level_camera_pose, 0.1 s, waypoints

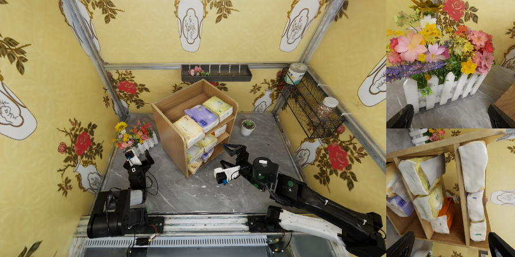R 125 580 335, -62 24 74, -2 -95 30, 89. L -304 777 449, -27 15 95, 93 -20 29, 89. Camera 902, -1 77 63, 100 1 0
R531645334438524574498405530089 L424694362473515595593480529089

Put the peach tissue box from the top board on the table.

R525640330438523575492403523089
